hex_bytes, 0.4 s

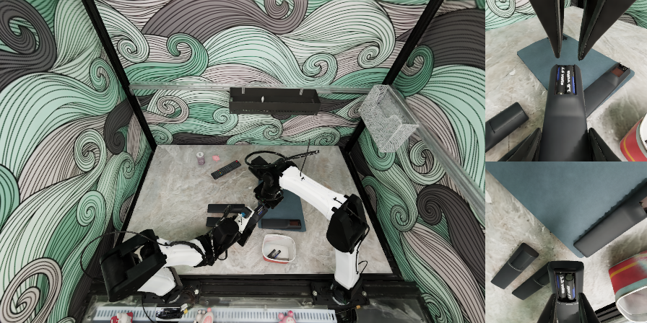R 103 763 411, -8 100 3, 71 7 -70, 22. L 40 806 352, 61 45 66, 73 0 -68, 44. Camera 901, 1 77 64, 100 -2 0

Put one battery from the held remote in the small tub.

7F88058087FA807806C3F800800800800800800FFF
